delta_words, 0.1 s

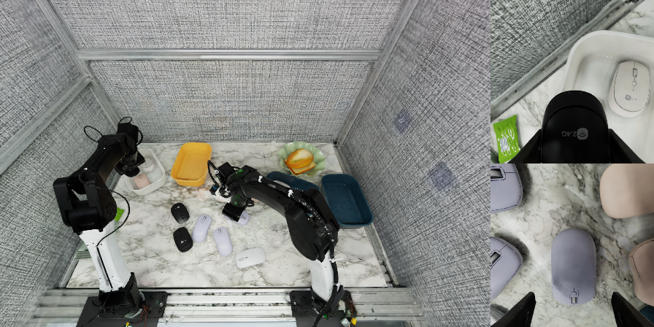R -33 730 361, -11 99 6, 46 0 89, 74. L -507 679 537, -47 85 23, 60 12 79, 60. Camera 797, 0 77 64, 100 0 0

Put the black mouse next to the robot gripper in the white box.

R up 2 near 1 tipaway 0 open 1 L left 25 up 3 away 55 tipnear 6 cw 15 tipleft 5 close 25
